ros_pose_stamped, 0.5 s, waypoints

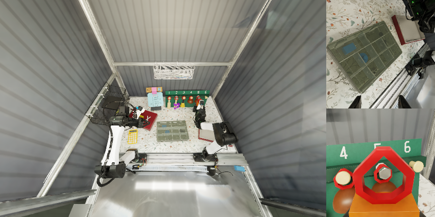R 442 -303 196, 96 -26 -2, -26 -97 1, 55. L 194 177 284, 27 -77 -58, -51 -62 59, 40. Camera -147 49 897, 61 1 -79, -1 -100 -2
right_pose: {position: {x: 0.4422, y: -0.3032, z: 0.1961}, orientation: {x: 0.708, y: -0.089, z: 0.694, w: 0.098}}
right_gripper: {position: 0.0553}
left_pose: {position: {x: 0.1943, y: 0.1770, z: 0.2843}, orientation: {x: 0.869, y: -0.188, z: 0.239, w: 0.391}}
left_gripper: {position: 0.0402}

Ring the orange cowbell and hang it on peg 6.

right_pose: {position: {x: 0.4426, y: -0.3031, z: 0.1944}, orientation: {x: 0.709, y: -0.089, z: 0.693, w: 0.098}}
right_gripper: {position: 0.0141}
left_pose: {position: {x: 0.1952, y: 0.1782, z: 0.2779}, orientation: {x: 0.869, y: -0.188, z: 0.239, w: 0.391}}
left_gripper: {position: 0.0400}
